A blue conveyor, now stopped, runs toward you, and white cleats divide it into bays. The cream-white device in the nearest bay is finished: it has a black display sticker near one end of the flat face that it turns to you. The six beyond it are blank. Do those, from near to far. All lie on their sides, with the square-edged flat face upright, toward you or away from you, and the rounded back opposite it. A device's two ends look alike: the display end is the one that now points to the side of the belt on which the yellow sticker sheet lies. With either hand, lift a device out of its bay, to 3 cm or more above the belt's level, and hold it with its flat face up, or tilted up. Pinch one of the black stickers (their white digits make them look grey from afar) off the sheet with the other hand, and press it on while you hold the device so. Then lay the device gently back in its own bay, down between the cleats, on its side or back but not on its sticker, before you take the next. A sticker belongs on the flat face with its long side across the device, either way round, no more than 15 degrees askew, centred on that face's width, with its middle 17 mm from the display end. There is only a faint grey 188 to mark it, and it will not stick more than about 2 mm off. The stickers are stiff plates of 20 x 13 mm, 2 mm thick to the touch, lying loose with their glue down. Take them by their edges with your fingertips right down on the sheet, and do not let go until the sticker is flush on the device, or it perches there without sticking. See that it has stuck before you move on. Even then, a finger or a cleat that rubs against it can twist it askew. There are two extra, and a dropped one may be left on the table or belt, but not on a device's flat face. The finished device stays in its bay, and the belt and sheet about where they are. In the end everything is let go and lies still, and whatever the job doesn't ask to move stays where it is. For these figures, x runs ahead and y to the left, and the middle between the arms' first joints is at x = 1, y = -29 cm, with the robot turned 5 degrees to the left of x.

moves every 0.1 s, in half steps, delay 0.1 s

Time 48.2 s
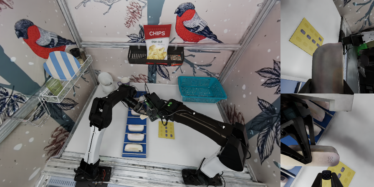C547 R513655351488582555588483544012 L504667355578543454512418445038

hold
R503502507498502501500
R508502514497506503500
R507510517497504503500
R501520519
R494520511
R491522504
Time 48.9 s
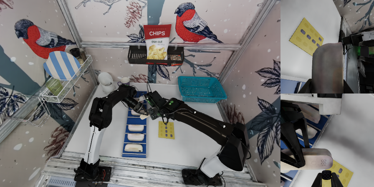C547 R515654354488582557590484541012 L504667355578543454512418445038

R493524499
R495526498493498499500
R494526496493498499500
R495526498493498499500
R497526497493498499500
R498524496495498498500
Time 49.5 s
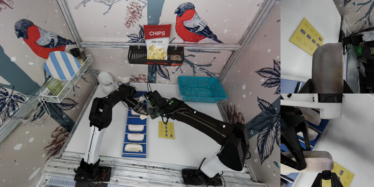C547 R514654355487581557590485542012 L503667355578543454512418445038

R500524500
R500522504
R497520510
R498520512
R498516512
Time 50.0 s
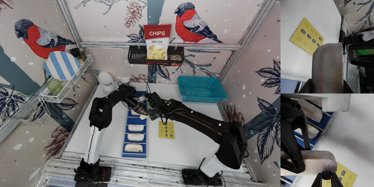C547 R514659355487583555589486543012 L503667355578543454513418445038

R497512510
R499508507
R500504504
R501502502
hold
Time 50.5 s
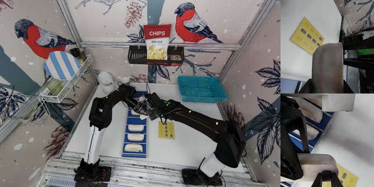C547 R513661356487583555589486543012 L503667355577543454513418444038

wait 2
R501502502
R502504504
R500504504
R501502502
R501502502500502500512
R501502502500502500512
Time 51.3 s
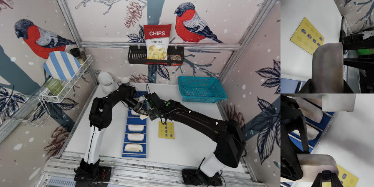C547 R513661356487583555589486543013 L503667355577543454513418444038

R501502502500502500508
hold
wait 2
R503494497499500498509
R503486490499500498509
R511482474499500498506
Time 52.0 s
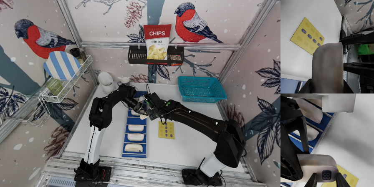C547 R513661357487583555589486543028 L503667355577544454513418444038

R519480456
R520478459
R517476467
R508474482
R507480484
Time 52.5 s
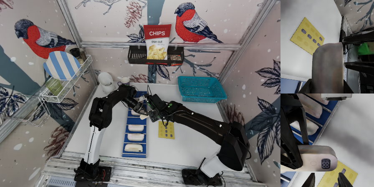C547 R515661353488583554589486543032 L503667355577543454513418444038

R505482485
R505482485
R505482487
R505486491
R503494497
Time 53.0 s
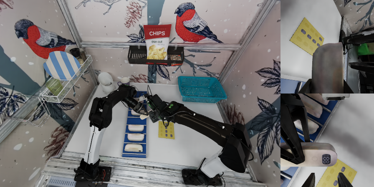C547 R516659352488583555589485543032 L503667355578543454513418444038

hold
hold
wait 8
R502478484492508501494 L491494499510504504490
R508452467482518503494 L481486501521508509490
R525454451476526504500 L463484504544516517490
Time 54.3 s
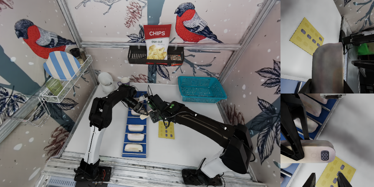C547 R516657350489584553590486541028 L503667355577543454513418444038

R546470442471530503500 L447484507562524524490
R568522440465530499500 L434486508576530527490
R578544442464530502500 L427486511581532529490
R579552450465532505500 L425496513585532532490
R579556455465532505500 L424514514583532535490
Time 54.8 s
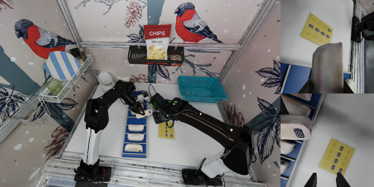C547 R524656342496591541596491527026 L496664355566565462510442419038

R571556456466532507500 L432542519584532537490
R566556456467530509500 L443560525586534536490
R564558456467530509500 L461570531577528531490
R561558460468530511500 L478572535571524525490
R547564466470528510500 L489566541554516517490
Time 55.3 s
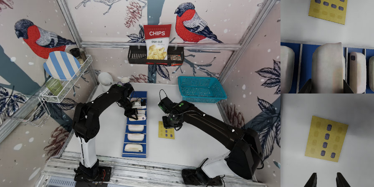C547 R539669335502597522600496508026 L486672352548586481499478402038

R534572471470528510500 L492558544541508511490
R514580481471528509500 L496532543533502506490
R501590491470530510500 L495516536526500505490
R496582495478522509500 L494506528519500505490
R492566497487514510500 L494502522517500506490
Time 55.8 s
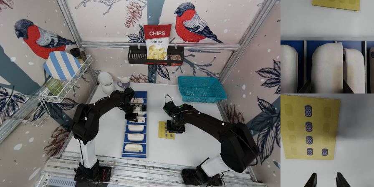C547 R545684331503600503600497491026 L485680355544589490495492400038

R493540499497508508500 L492502518515500505490
R494528502499506507500 L492502518515500505490
R496518502498504505500 L493518514512500504490
R499514498495504504500 L496530510510500503490
R502510495494502502500 L498538505505500502490
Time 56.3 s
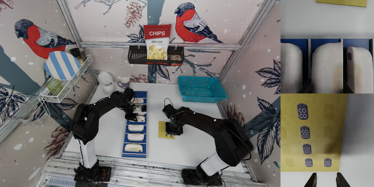C547 R544691332501600502599500487026 L485682357542590495495497400038

R503508492493502503500 L500538506
R504508490492502501500 L503530507
R504508490492502501500 L502530506
R504506490494502500500 L502524504
R503504492 L501522502
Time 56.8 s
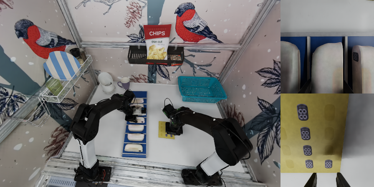C547 R544692332500600501599500486026 L484686357542590497495500400038

R500502496 L500520500499500503515
R501500497 L499520498497500503515
L499520498497500503511
L498518496
L496518495
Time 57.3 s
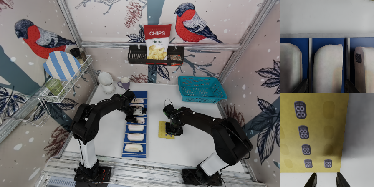C547 R544692331499600500599501486026 L485687358543590499495501400051

L496514495
L497488497
L500462500
L500432500
L502406504
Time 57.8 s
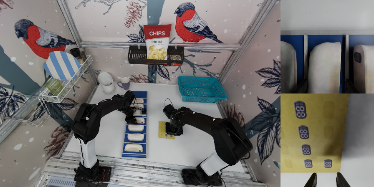C547 R544692331499600500599501486026 L484688357541591496495498400051

L505412533
L503428555
L503462576
L497502581494500500500
L489528548490500502500
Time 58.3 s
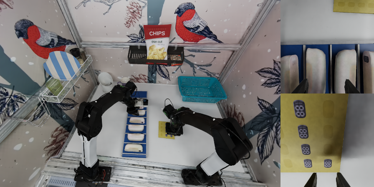C547 R544692331499600500599501486026 L488676369543590500494503400051

L490528517492500501500
L494506496
L498494494
L500492496
L500492496
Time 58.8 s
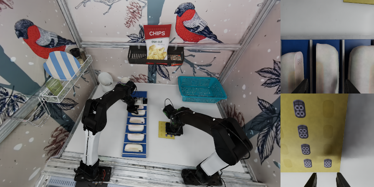C547 R544692331499600500599501486026 L486681373540591497495499400052

L501490497
L499490498
L501490497
L501490497
L501490497
L501490497
L499490498
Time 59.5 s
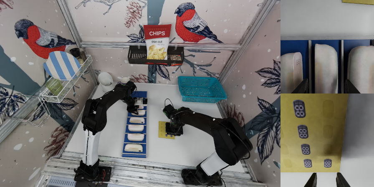C547 R544692331499600500599501486026 L486681373541591496494499400052

L497492499
L497492499
L498492501
L498492501
L500494500
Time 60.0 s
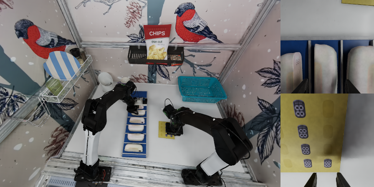C547 R544692331499600500599501486026 L486681373542591496494498400052

L501494502
hold
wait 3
R503510501 L501506502
R505522502 L501512502500502500500
R503528503 L501524502
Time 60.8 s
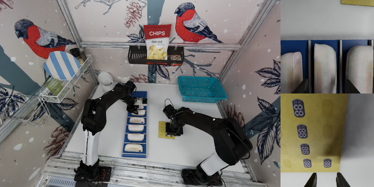C547 R544693330500600499599500486026 L486680372542591496494498400052

R499528507 L501536502
R494520511 L501544502
R494514511 L502548504
R494508511 L503544507
R495508509 L503542507
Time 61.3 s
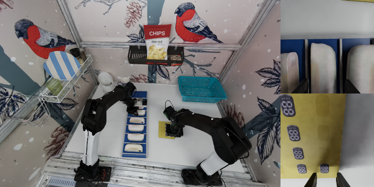C547 R545696330500600499599500485026 L486684372542591496494498400052

R497508508 L502536506
R498506505 L502532504
R499510503 L501530502
R499512503 L501530502
R500510500 L500530500
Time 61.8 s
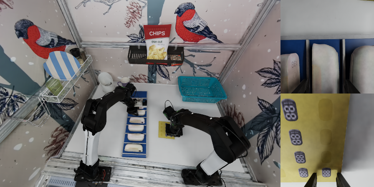C547 R544697331499600500599501485026 L486685373542591497494500400052

R500506500 L500530500
L499528498
L499524498
L499516498
L500506500
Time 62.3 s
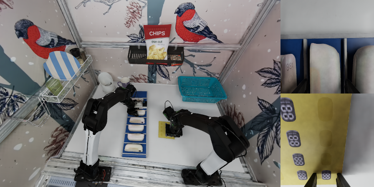C547 R544698331500600500599500485026 L486688373542591496494499400052

hold
hold
hold
R501502497498500501482 L500498500500500500475
R502502499498500501482 L500498500500500500475
R502502499498502501491 L500498500500500500486
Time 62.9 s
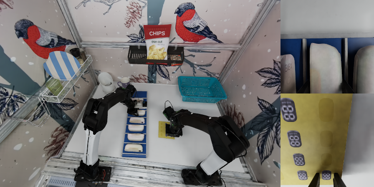C547 R544698331499600500599501486015 L486689373542591496493499400039

L500498500500500500489
L500498500500500500489
L500498500500500500489
R500486500 L500482500
R500470500 L500466500
R498446501505476507500 L500432500
R496422502512450513500 L502402504
R491402510520428522500 L503374503513508495490
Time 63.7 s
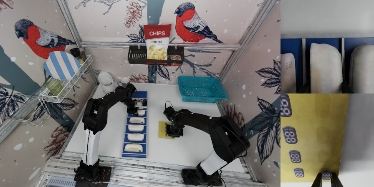C547 R546697330500600498600500490012 L486685372541591495493497400038

R486392512524416527500 L500362496520516492490
R480394510523408530500 L508380456533532485490
R476400504520404528500 L518390428547544477490
R465402499520402528500 L532414403559554469490
R456402498521402530500 L548432407566560466490
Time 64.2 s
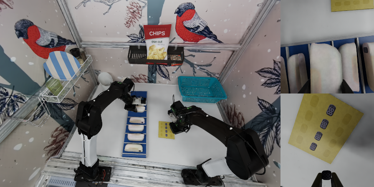C547 R546681332485599506592511538012 L485670366546589500480510402038

R445406497522402532500 L560450419573562462490
R438408495522402532500 L562458429575560461490
R433410490524402531500 L562460434576560458490
R431410489523402534500 L563454433577560456490
R430414488520402533500 L565452432578560453490
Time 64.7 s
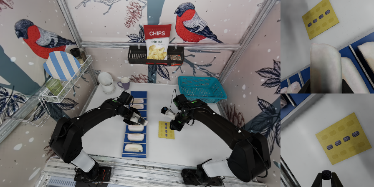C547 R539668332468595504555515582012 L491669344561579506451543424038

R429418484518402534500 L564456430578560453490
R427420480518402534500 L559464443571550456490
R427418476518402534500 L552470459562542462490
R428416473518402534500 L542462487545526468490
R430416470518402534500 L535452505534514473490
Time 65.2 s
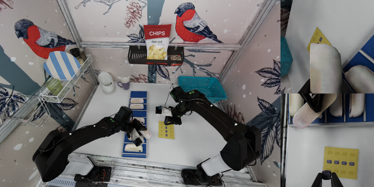C547 R529657335456589493500508600012 L498673328576565505442571460038

R431434463515402533500 L528444515525506477490
R432454456514402533500 L521450509520504481490
R443490445506430526500 L515458505515504485490
R454514439501456519500 L514462503514504486490
R467516445500478515500 L512468502511502489490
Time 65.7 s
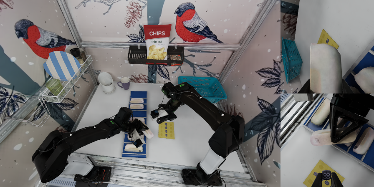C547 R518653332453585476449497586012 L500670329580559508445578469038

R470508458502490514500 L509480501506502493490
R470486475507496517500 L504492500
R473478481507498517500
R476472484504498516500
R479472485501500513500
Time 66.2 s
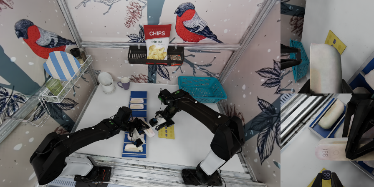C547 R516660327454585472443497582012 L502667329583555509448581473038

R481470486501500513500
R482468483498500512500
R484470483498500512500
R484468481498500512500
R487472484497500510500
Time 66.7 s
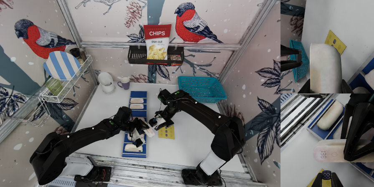C547 R515659327453584473443495582012 L502667329583555509448581473038

R491478489499500507500
R496490495
R499496498
hold
hold
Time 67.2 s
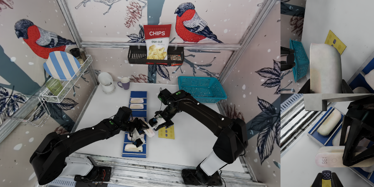C547 R514657325449582472444493582012 L502667329583555509448581473038

hold
hold
hold
hold
hold
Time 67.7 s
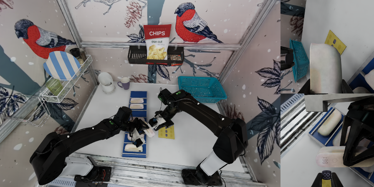C547 R514656325449582472444493582012 L502667329583555509448581473038

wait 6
R495512493502498499500
R488522487503496501500
R491522489
R497518493
R500510500
R500508500
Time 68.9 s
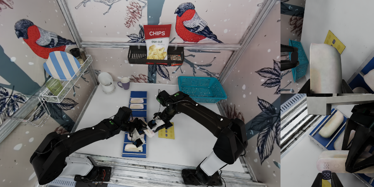C547 R512658323450582471442493581012 L502667329582556509448581473038

R502508499
R504508498
R504506498
hold
R497508499
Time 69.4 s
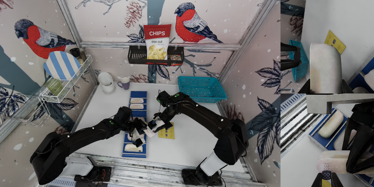C547 R512659323450582472442492581012 L502667329583556509448581473038

R495514498
R492518497
R490520497
R490516497
R493516499
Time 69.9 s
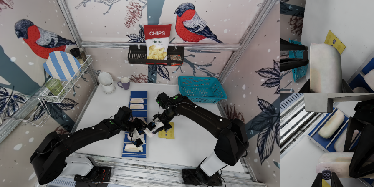C547 R511661322449582472442492581012 L502667329582556509448581473038

R496510500
R497506499
hold
hold
hold
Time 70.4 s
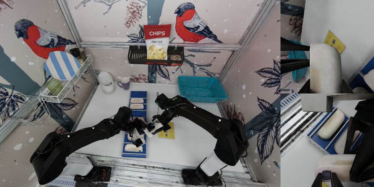C547 R510663322449581472443492581012 L502667329582556509448581473038

hold
R500504500
R497506499
R497506499
R497506499
R498504501500500500512
R500504500499500498512
R500504500499500498508 L501496502
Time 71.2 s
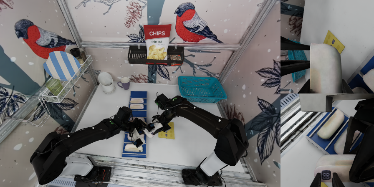C547 R510663322449582473443491581018 L501667329582556509448581472038

R501504497 L501496502
R501504497 L501496502
R501504497
R506494500499500498510
R512486502499500498510 L501496502
R527482513499500498505 L501496502
R541480526
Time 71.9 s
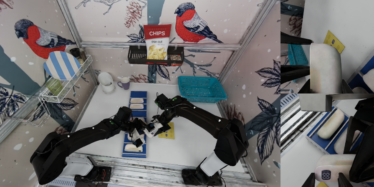C547 R510663322450582472443492581031 L501667329582556509448581473038

R535480527
R522486521 L498502496
R508492510 L498504494
R503494507 L498504494
R502494510 L496504495
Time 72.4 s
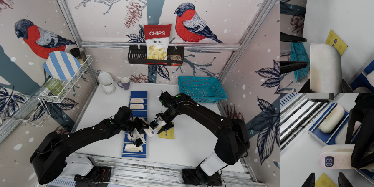C547 R515661324450582473443493582032 L502666329583555510449582474038

R502494510 L497504497
R501496508 L497504497
R502498506 L497504497
R502500504 L498502496
hold
